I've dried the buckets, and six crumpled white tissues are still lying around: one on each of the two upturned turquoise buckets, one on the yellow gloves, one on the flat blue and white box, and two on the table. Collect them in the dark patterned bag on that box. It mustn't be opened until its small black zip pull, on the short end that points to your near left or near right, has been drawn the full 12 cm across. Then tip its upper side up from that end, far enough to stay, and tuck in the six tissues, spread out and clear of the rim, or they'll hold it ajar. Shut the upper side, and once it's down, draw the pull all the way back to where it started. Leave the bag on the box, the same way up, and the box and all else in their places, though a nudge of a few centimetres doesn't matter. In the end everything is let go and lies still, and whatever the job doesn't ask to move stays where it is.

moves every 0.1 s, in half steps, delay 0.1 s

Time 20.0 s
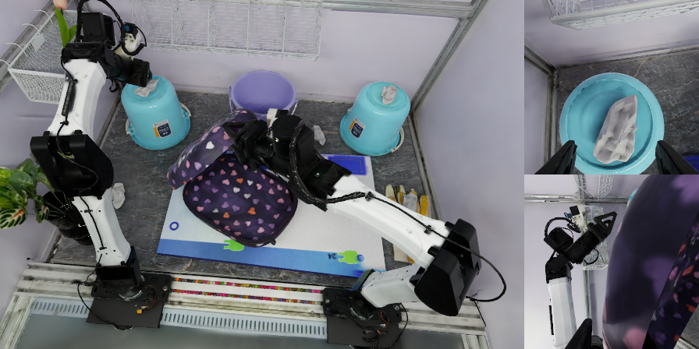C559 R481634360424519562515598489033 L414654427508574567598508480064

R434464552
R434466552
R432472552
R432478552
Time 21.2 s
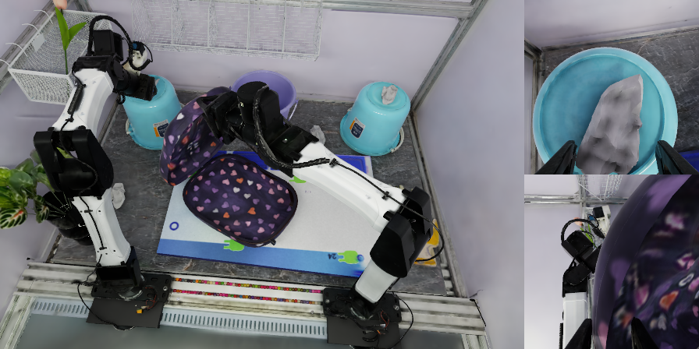C559 R469628371424521562517598487033 L414669426508579561598506480064

R524478474 L501458510518500500500
R518492478 L503464508516500501500
R520496478 L502472504512500501500
R520488478 L502474504510500501500
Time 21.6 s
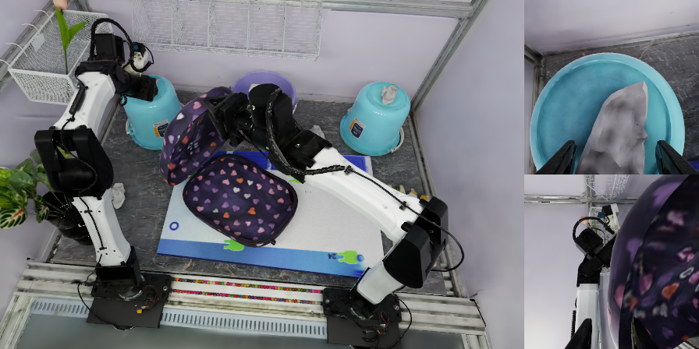C559 R473626367424520562516598488033 L414670428508576564598507480064

R520480478 L502472504510500501500
R520480480 L502476504510500501500
R518484480 L504484502508500501500
R517488482 L504484502506500501500
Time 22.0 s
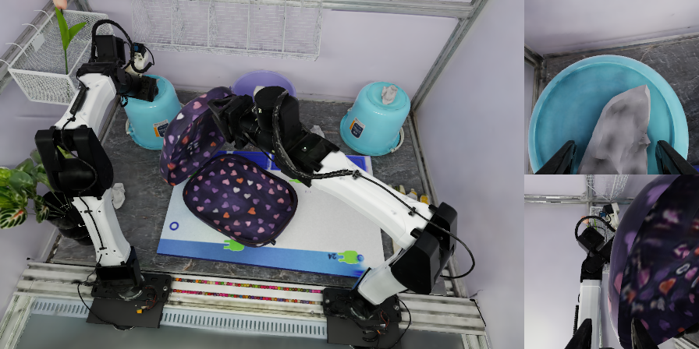C559 R475625365424519562515598488033 L414671429508575565598507480064

R513490487 L504480500506500501500
R509492491 L504480498
R505492493 L504480498
R505492493 L504480496
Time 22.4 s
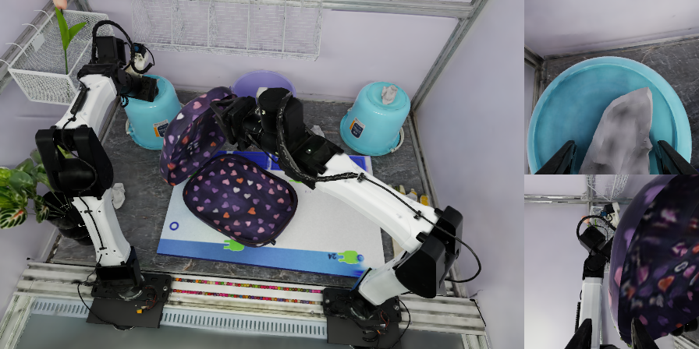C559 R476624364424519562515598488033 L413671430508575566598507480064

R505492493 L502480496
R505490493 L504480496
R503490494 L502480496
R502492496 L502480496
R500496496 L502482496
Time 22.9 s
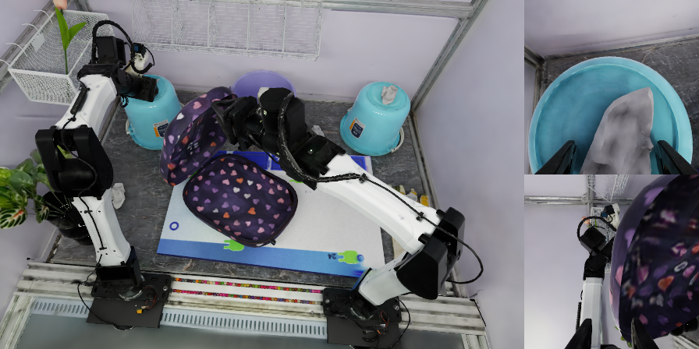C559 R477624364424519562515598488033 L413671430507575566598508481064

L502484498
L502492498
hold
hold
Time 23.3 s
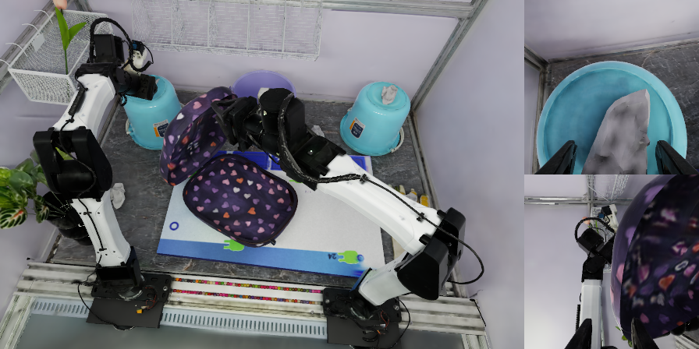C559 R477624363424519562515598488033 L413668429507573568598509481064

hold
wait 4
R512506499500500496530 L502504500500500498495
R526512498499500492530 L502506500500500498495
R542522498499500488516 L502508500500500500492
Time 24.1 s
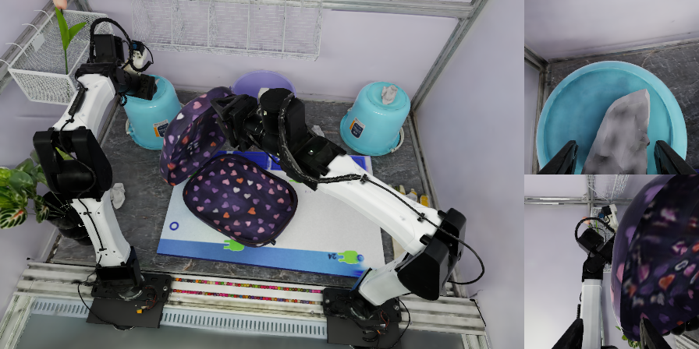C559 R477624363424519562515598487055 L413669429507574567598508481061

R550530498501500484500 L500502502500502500492
R556538501500500480500 L500498504502502500492
R554542497498498476500 L500496504502502500492
R552546497498496474500 L500496504502502500492
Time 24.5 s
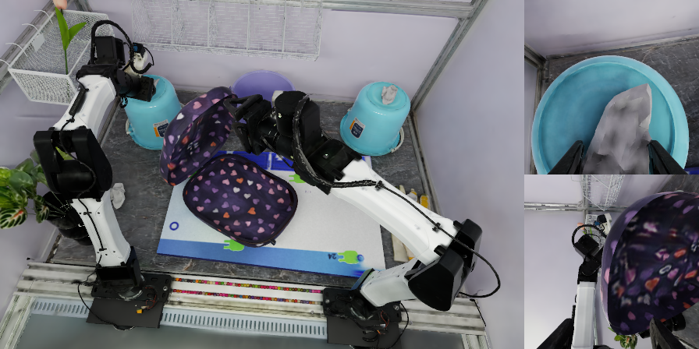C559 R486626362427523564520597487062 L413670429507574567598508481051

R554548495498496474500 L500496504502502500492
R554552495498496474500 L500498504502502500495
R554552493498496474500 L500498504502500500495
R554548493498494476500 L500468500504500502506
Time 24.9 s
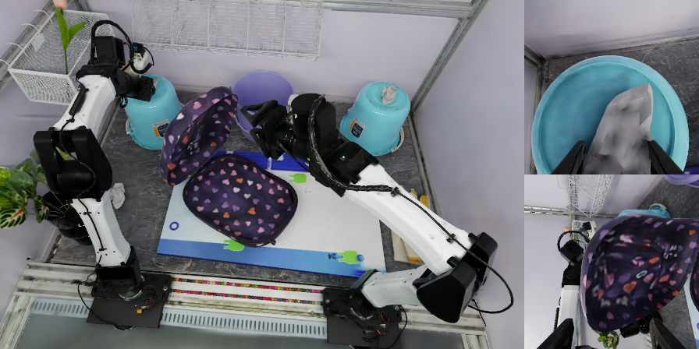C559 R495631362431531565530595486062 L413670429507574567598508481049

R554548493498494476500 L501438494506500503500
R536538495496494482500 L501440492506500503500
R534538495496494480500 L501444466507498509500
R538542495496494480500 L502462434505498514500
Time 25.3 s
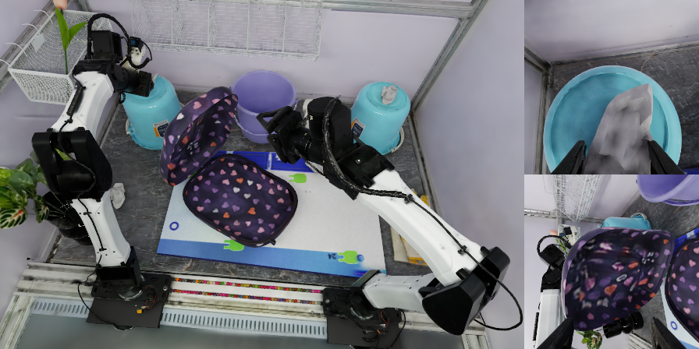C559 R504635361434538565538591485062 L413664429507572569598509481049

R550548494496496478500 L500474410501498516500
R558548493496496476500 L498476408504498518500
R555546491496494476500 L493480416505498516500
R553546491496494476500 L491490417503500516500
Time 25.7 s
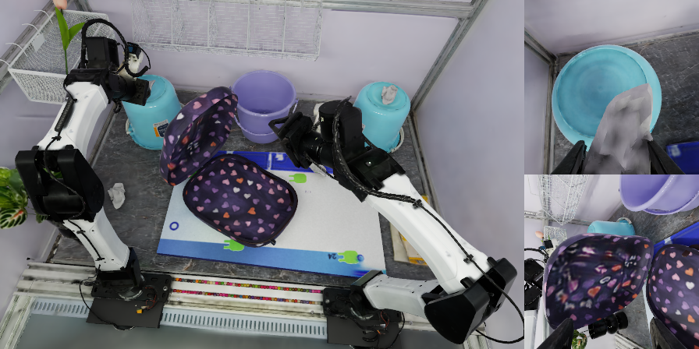C559 R512639361438544565545588484062 L415660415503572569597514481049

R551550491496494476500 L491496417501500514500
R551552489494494476500 L491498417501500514500
R553550491494494476500 L489498417501500512500
R553548491494494476500 L489498417501498512500
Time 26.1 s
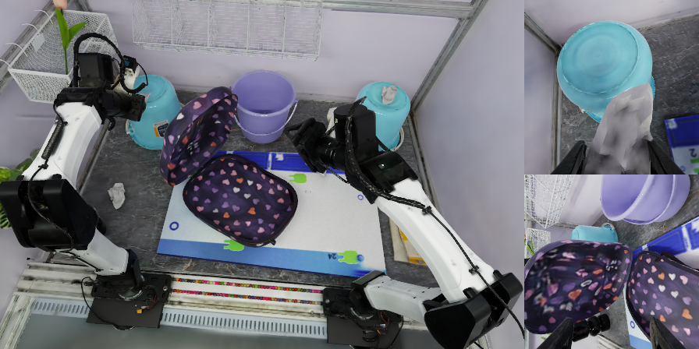C559 R521644360443550565554582483062 L415659400500572570596519480049

R553548489494494476500 L488500415499498512500
R551550487494494478500 L488506411497498512500
R551550487494494478500 L488510409495500510500
R551548489494494478500 L490514407495500510500
